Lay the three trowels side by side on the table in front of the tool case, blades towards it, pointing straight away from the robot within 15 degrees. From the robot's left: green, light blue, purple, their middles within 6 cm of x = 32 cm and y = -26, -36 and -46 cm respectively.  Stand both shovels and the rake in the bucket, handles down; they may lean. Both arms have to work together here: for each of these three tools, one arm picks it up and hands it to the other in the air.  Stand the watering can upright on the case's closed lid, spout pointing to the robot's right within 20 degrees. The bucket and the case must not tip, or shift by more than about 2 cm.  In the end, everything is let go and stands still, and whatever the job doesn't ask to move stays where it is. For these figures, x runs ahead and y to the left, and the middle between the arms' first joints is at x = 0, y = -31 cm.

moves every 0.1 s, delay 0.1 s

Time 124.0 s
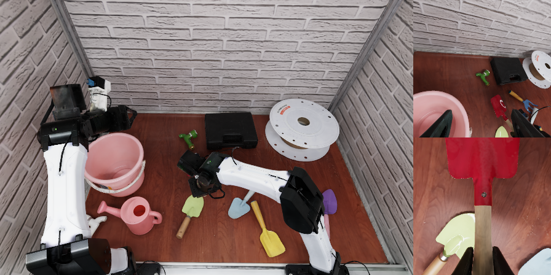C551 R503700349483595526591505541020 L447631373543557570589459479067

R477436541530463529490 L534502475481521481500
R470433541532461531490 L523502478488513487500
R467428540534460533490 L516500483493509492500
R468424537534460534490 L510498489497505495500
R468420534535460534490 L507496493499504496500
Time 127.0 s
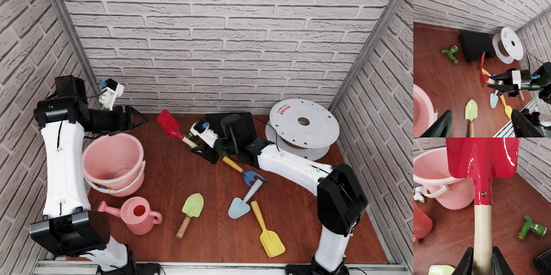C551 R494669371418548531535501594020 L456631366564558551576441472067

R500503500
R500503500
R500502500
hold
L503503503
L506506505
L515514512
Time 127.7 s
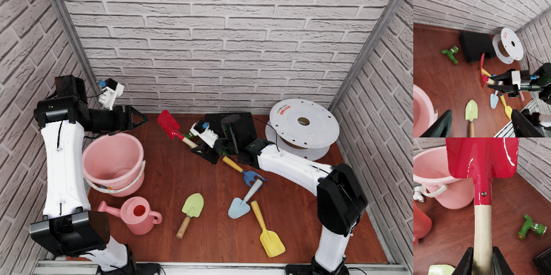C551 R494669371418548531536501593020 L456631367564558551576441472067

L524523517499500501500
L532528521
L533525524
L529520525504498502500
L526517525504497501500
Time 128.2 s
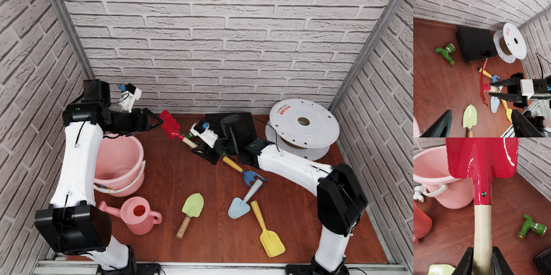C551 R495669371418549531536501593020 L467642375565560547575441472067

L520514522504497501474
L517515519503497501474
L512513515501497501486
L509513511
L505510507499499500460
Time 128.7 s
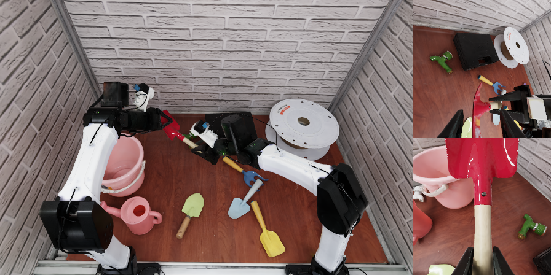C551 R494669371418549531535501593020 L473645381563558551577443471041

L503509503499499500460
L503509501499500500482
L504509500499500500490
L504508500499500500490
L504508500499500501490
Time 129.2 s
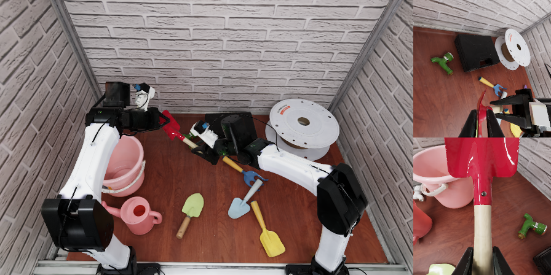C551 R495670371419549531536501593020 L473646382563558552576442472011

R499498501500499500537 L503506500
R498497501501499501537 L503504500
R498496501501499501529 L502502499
R498496501
R499498501 L499497500
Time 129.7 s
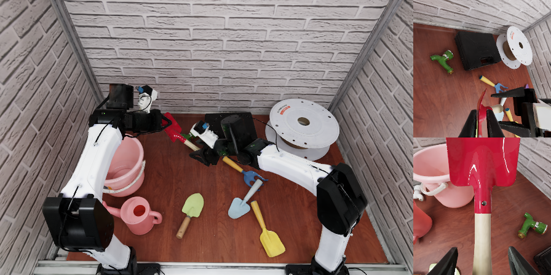C551 R495670371418549530536501593056 L474648382562560551577443473011

R499498501 L499497500
L500497500
R506497498 L498497500
R512496496 L497497501
R528491489498502498500 L489494500
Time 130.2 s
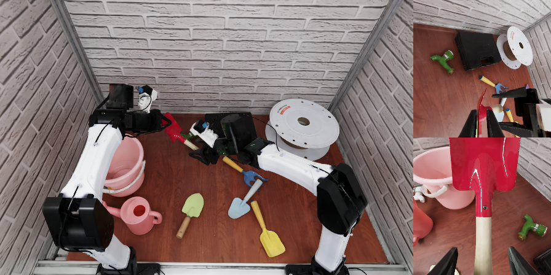C551 R494669371418548530535501594055 L474648382562560551577443473011

R544486482497503496500 L481491500502501500490
R559494470491510490500 L463483495505501503490
R566504464486516484500 L452477488508501506490
R569526456478523477500 L441471481512502511490
R572547453471528471500 L437468474515503516490
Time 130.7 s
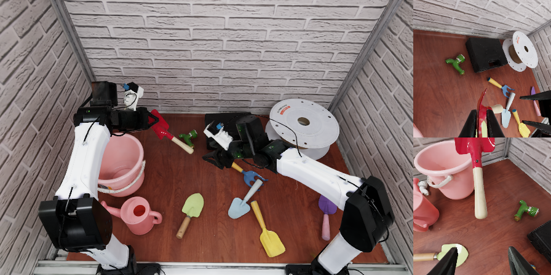C551 R511665362426558534545505589056 L458645382556560557582449473011

R575559449467531467500 L437463469519504522490
R578562446465533465500 L439459466521504527490
R582559444466534465500 L442460466521505533490
R584555443467535465500 L442462469520505538490
R583551442468534465500 L445468472517504540490
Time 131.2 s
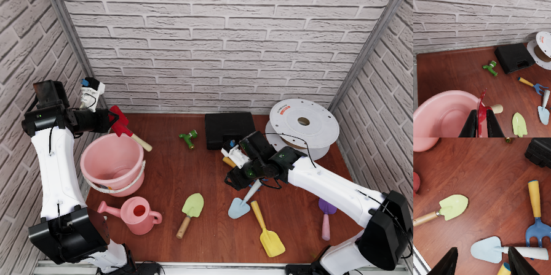C551 R530682347459587526573514567056 L432634374537559571593480468011

R581546443470532466500 L448472475514502541490
R567535451476526471500 L463478480509502534490
R556527460481520476500 L474481484507502527490
R540517473487513483500 L487485489505502518490
R530512481491509488500 L494488491503501511490
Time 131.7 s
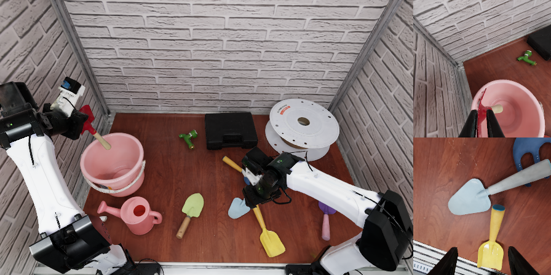C551 R549695332491599505592507539056 L414627369515559579592522467011

R523508486494505490500 L498489493503501507490
R520507488495504491500 L500489494502501504490
R519507489496503492500 L500489494502500503490
R519507489496502492500 L500489494502500503490
R516505490496502493500 L500493495
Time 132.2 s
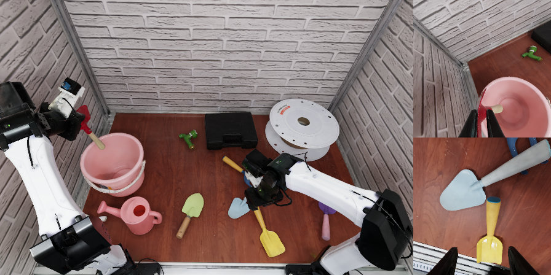C551 R553697330496600501594503534056 L413626368512559580590529466011

R511502494498501496500 L501496495
R506500498 L501497497
R503500499 L501498498
hold
hold
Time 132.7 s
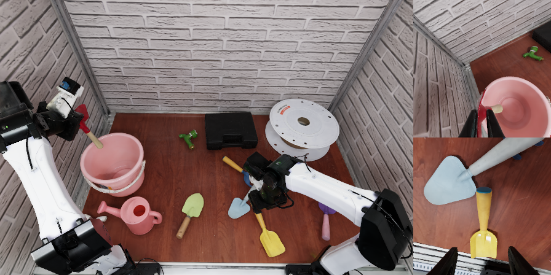C551 R556698328501600499594500533056 L414624366511558580589530466011

R499498500
R499498500
R499498501
R499498501
hold
hold
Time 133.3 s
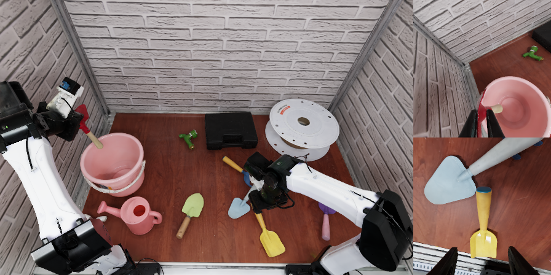C551 R556697328500600500594500533056 L413624366511558580589530466011

hold
R499505501 L498508502
R499511500 L497516504499500499490
R501527500 L494537509497499499490
R501539501 L492554513495499499490
R500546503 L489566517494499499490
R496547506 L488569521494500501490
R493541508 L488566522496500502490
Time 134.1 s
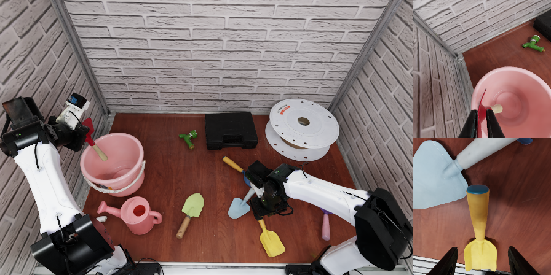C551 R558709326502600498595499532056 L411643368512565575591523465011

R492534508 L489566523497501502490
R492523508502500502500 L491565521
R493516507 L493562519499502502490
R495510504 L496551515
R497508502 L498541513502502503490
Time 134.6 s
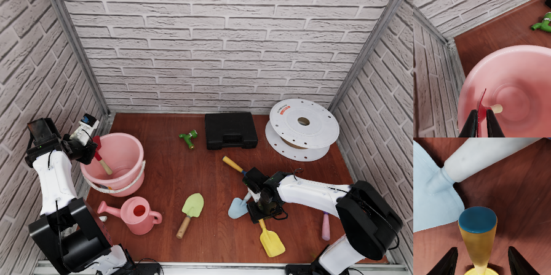C551 R557718328500600500595500532056 L408670372511570570591520465011

R499507500 L499529511503502502490
R500507499 L501521509502502502490
R500507498 L501514508
R501507498 L503511506
R501506498 L504512505
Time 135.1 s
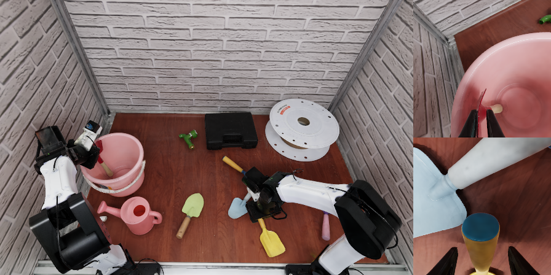C551 R556719328500600500595500532056 L406675374509568573591524466011

R500503498 L505513503
L505514503498502498490
L506514502498502498490
L505513502498502498490
L504508501
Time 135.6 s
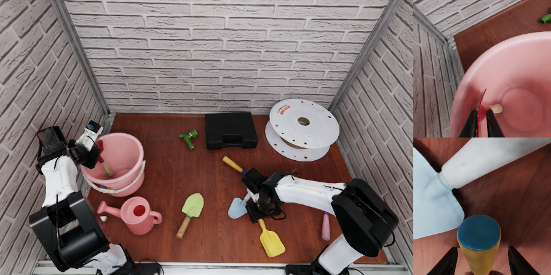C551 R557720328500600500595500532056 L407677374510568572591524465011

L502502501
hold
hold
hold
hold
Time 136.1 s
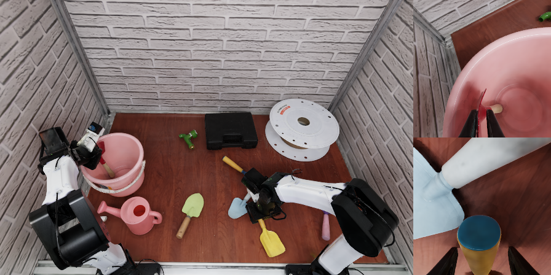C551 R557720328500600500595500532056 L407678375511569572590523464011

R500500500500500500460 L501499500500500500516
R500500500500500500460 L501499500500500500516
R500500500500500500463 L501499500500500500514
R500500500500500500479
R500500500500500500479
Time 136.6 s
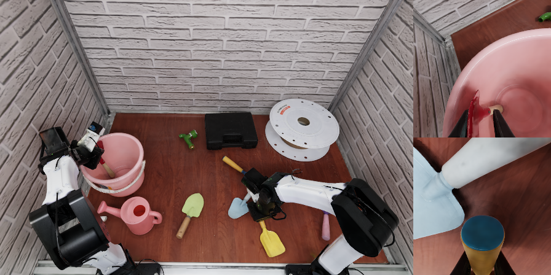C551 R557720328500600500595500532022 L407678375511569572590523464026

R500500500500500500479
R500495500 L499497499
R500491500 L499494499
R499474501 L498485500
R497458503500501502490 L496476501
R483444514497506508490 L495460502
R472440521494511513490 L497453501
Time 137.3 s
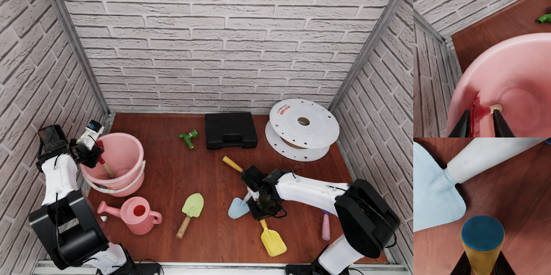C551 R556714328501600498595500532022 L407674375511569572590523464026

R458447530487518519490 L499455499
R449458531481522523490 L501462496
R443466532476525527490 L505480492497499497500
R438465532475526529490 L508493490497499496500
R434461533476527532490 L524500479500495492500
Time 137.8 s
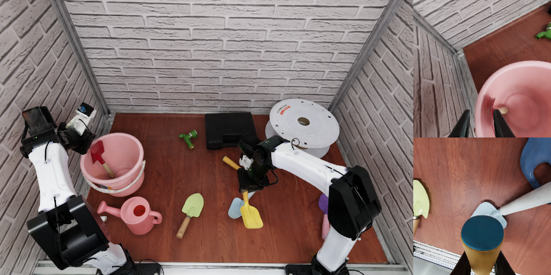C551 R539697346474596489596527507022 L406657376510566574590526464026

R431457535476527533490 L538495469505491489500
R431456536476528533490 L556486460510488487540
R430454540476528534490 L561475460516484486540
R430453543476528534490 L561474462518481484521
R429451547477528536490 L558478464517478482500
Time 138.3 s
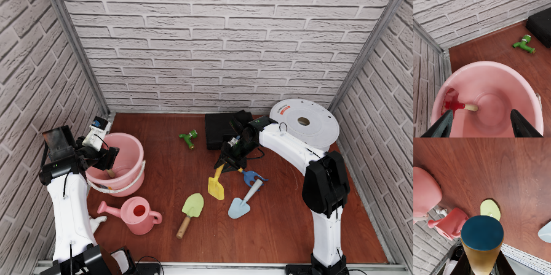C551 R512686363434573483572557461022 L431656359514557581595515473065

R430450548479527535490 L552482469515476481500
R432449548480526535490 L545483473515473480500
R444452540486520529490 L535486478513470480500
R454455530491514525490 L527486482513467481500
R469462518496507518490 L520486486514464481500
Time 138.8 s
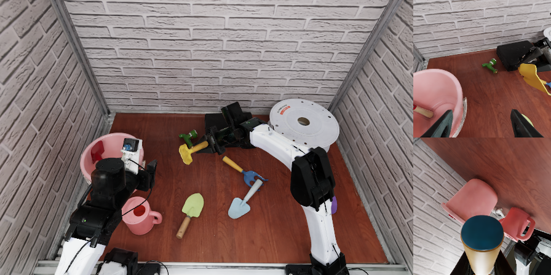C551 R493678379411546496535560428022 L464651345519540590598498480066

R480467511500503513490 L518485487516461481500
R487474506502500509490 L519483489517460480500
R490478504504499508490 L522482490519460480500
R491480502504498507490 L517477492520462480500
R491482501505498506490 L510471494521466480500
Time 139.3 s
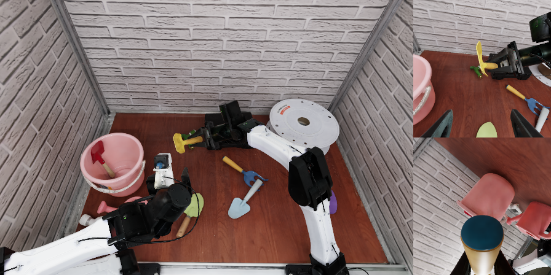C551 R490673382408540499527559424022 L486653338502530595599484503066

R493485501504498505490 L497471496519473483500
R494489500504498504490 L491474496517480487500
R497494500502499502490 L486481497513486493500
L486485499510490497500
L488487500507492500500
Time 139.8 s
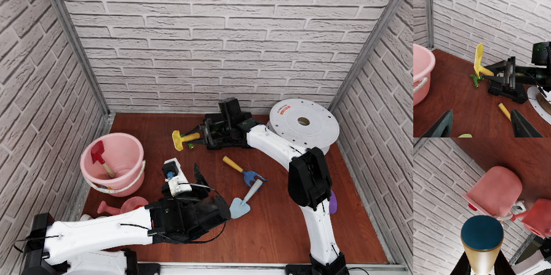C551 R488669382406535498525563427022 L489648337487520597592466520066

L489487500506494501500
L491487500506495502500
L491488500506496503500
L493489501505496503500
L495491500504497502500
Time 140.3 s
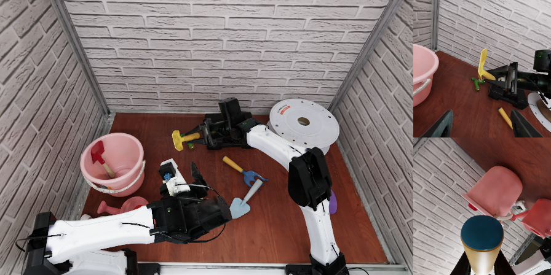C551 R488669382406535498525563427022 L487647337484518597591465522066

L497493500502498501500
L499498500
hold
L501502500
hold
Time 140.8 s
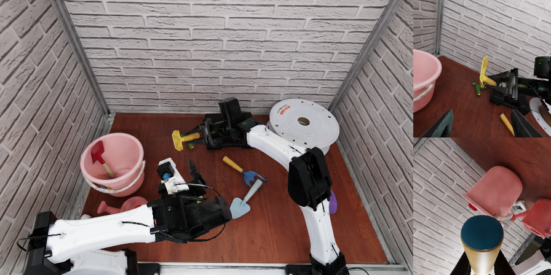C551 R488669382406535498525563427022 L486645337481515597591465523066

hold
hold
L500501505
L499502510
L496505523
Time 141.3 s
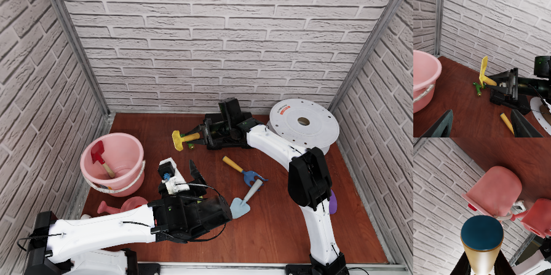C551 R488670382407535498525563427022 L486644338481514597591466523066

L493507535
L496505545
L502501549501506499500
L506500548501508499500
L507501545502509499500
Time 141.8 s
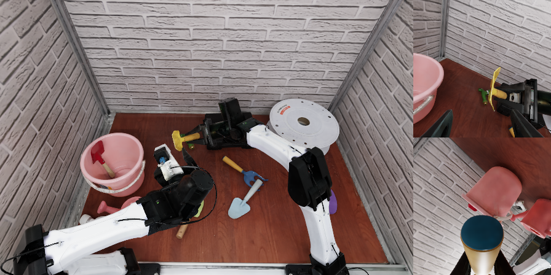C551 R488670382407536499525563427022 L480648351475516595590467529066

L509501538502509499475
L508502532502508499475
L508501522502508499486
L507501515502507499500
L506499508502506498460
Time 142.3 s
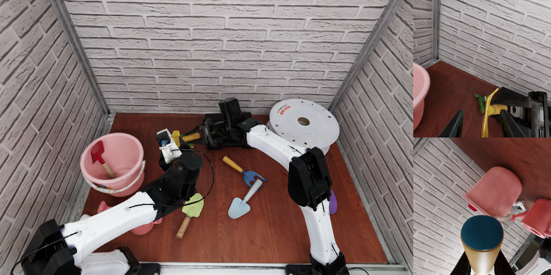C551 R488670382407536499525563427022 L480649364478515596591468526041

L505500505501505498460
L504502504501504499483
L504502503501503498495
L503501503501503498495
L504502503501503498495
R500499500501499500535 L503501503501503498495
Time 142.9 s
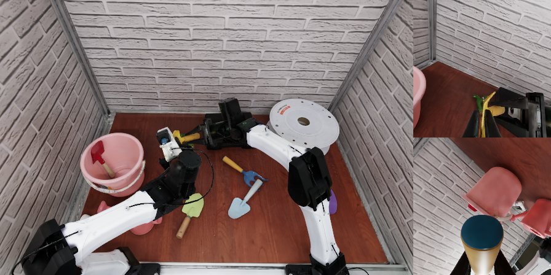C551 R488670382407536499525563426022 L480649365479515597591468525006

R499499499501499500535 L503501502501502499495
R499499498500499501528 L503500501
R500502497
R500503497 L499498499
R500503498 L498498499
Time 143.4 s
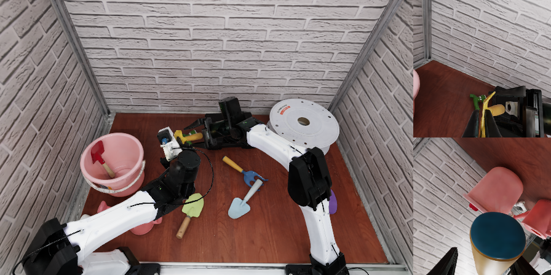C551 R488669383406535499525564427055 L482649366483515597592466522006

R500504498 L498499499
R506501499 L496499499
R513499499 L494498499
R528492500502500498500 L485494498
R543485502505500498500 L476490498499499500495
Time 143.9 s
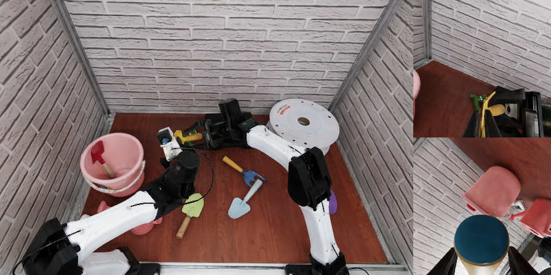C551 R489672381407536496527562426056 L481650366482515597592467522006

R551485503515499493500 L457482496497497502495
R553487503525498489500 L444477494494494505495
R546500500533493483500 L431473492489490508495
R540514499538491477500 L431471491484490511495
R537523498540487472500 L431472490477488512495
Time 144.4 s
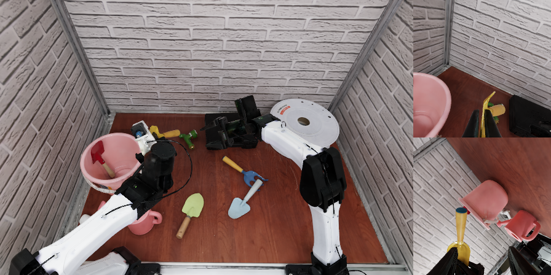C551 R505672384412547504538575445056 L457640365469519593589473536006

R539525499540484469500 L430478488470486513495
R541523501540480468500 L432484487464483512495
R543520502538477467500 L433492486459482511495
R542517503536474467500 L438499484456481507495
R542514503534471466500 L442501480456481504495
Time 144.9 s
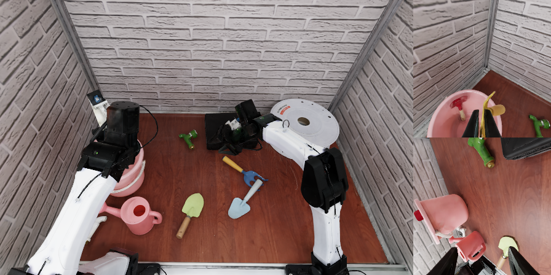C551 R516686383432573510572569491056 L427626365442542570577499564006

R541514505531468466500 L458504478464485501495
R541517505527466465500 L472507476471489499495
R541522504522464464500 L487510476480494499495
R541528502518463463500 L494506480488497499495
R540530499513462464500 L498505485493498499495
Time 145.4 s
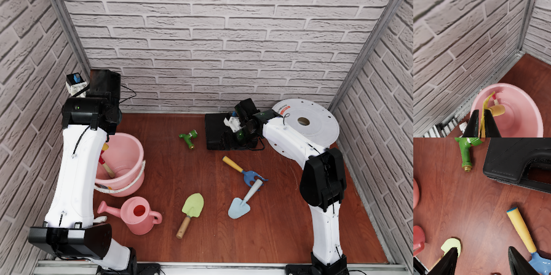C551 R526690386455588515585537538056 L416626363434559547568521570006

R538528497510462465500 L498501489497498499495
R531519498507469472500 L498499491
R525512497505475477500 L498498493
R519505497502484485500 L498497494
R513501498501491490500 L498496496
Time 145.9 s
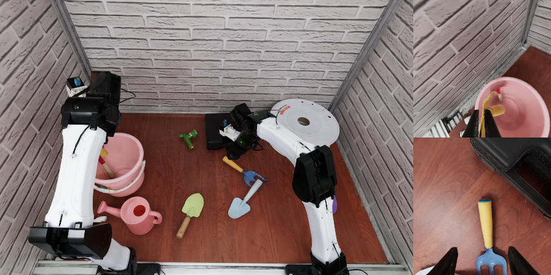C551 R536699386480597514569504572056 L416627360434562543568523570006

R510499498500496493500 L499497498
R508499497499498495500 L499498499
R507499497499499496500
R506499497499499496500
R505499498499500497500
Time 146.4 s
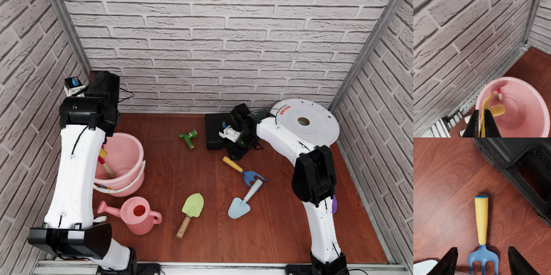C551 R537699385483598514566501575056 L416627360434562543567523571006

R504500498
R502501498
R501501499
R501501499
hold
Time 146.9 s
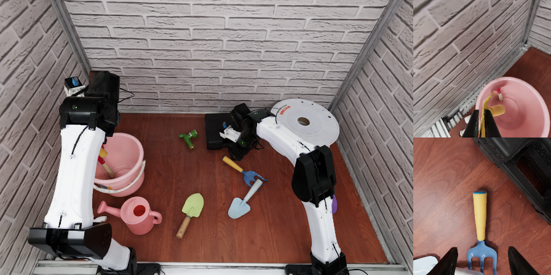C551 R538699385485598513566500575056 L416627360434562543567523571006

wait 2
R499506500 L499507499500497500495
R498512500 L499514498500494499495
R497527500500499500500 L497535496499485498495
R495540500 L496552493498478496495
R493547502 L496566491498472495495
R491549505 L496574491498469494495
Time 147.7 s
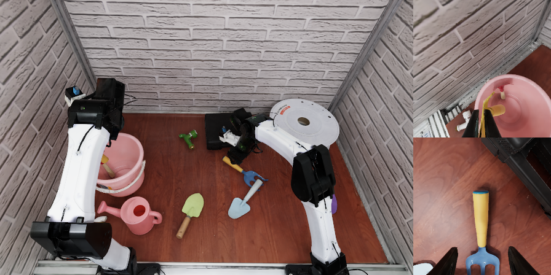C551 R538709384486598511566501575056 L414639358430564530554521581005

R491539508 L496577491497469494495
R491530509503499502500 L496576490498470495495
R493518508503500502500 L496568489499476497495
R495512506 L497562490500482498495
R497507502 L499550493500489499495
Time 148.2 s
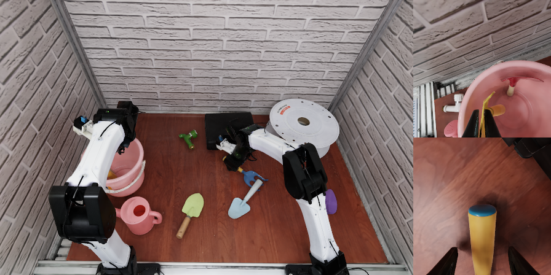C551 R536720386486598512565500576056 L412666356428569505527522594005

R498506500 L500543497500494499495
R499506498 L500532498500497500495
R499506498 L501524498
R500506497 L501515497
R500505497 L501510496497499500495
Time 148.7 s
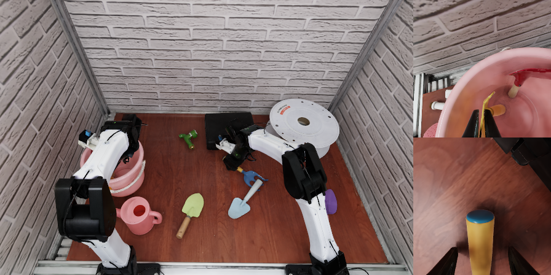C551 R535720387485598513565500576056 L412676356428569505523517596005

R500505497 L501510494495499500495
R499502499 L501510492494499500495
L501510492494500500495
L501510492493500500495
L501509492494500500495
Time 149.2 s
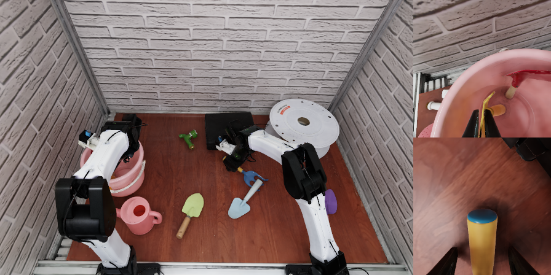C551 R535721386485598513565500576056 L412677356428569505522516596005

L501506494495500500495
L501503495496500500495
L501500497
hold
hold
